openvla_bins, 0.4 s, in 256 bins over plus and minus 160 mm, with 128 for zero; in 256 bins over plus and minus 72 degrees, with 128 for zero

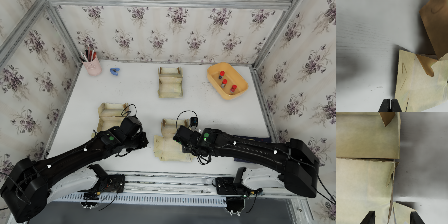R 105 148 794, -5 14 99, 100 2 5, 35. L -101 141 814, 45 17 88, 87 -31 -38, 0. Camera 832, 1 -51 -86

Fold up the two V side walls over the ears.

127 129 141 128 128 128 106 136 131 151 128 128 129 0
